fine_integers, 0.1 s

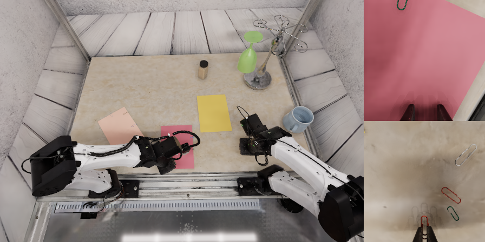R 154 -265 32, 22 -6 -97, -6 -100 5, 7. L 107 74 15, 16 -25 -96, -91 -42 -4, 22. Camera -122 9 825, 47 1 -88, -1 -100 -2
15388,-26481,3226,30689,-866,3470,650,10716,7397,1499,25133,-16150,4089,2194

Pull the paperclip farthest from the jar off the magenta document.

15526,-26277,2996,31055,-824,3975,198,9889,8067,-86,25106,-16426,3281,2164
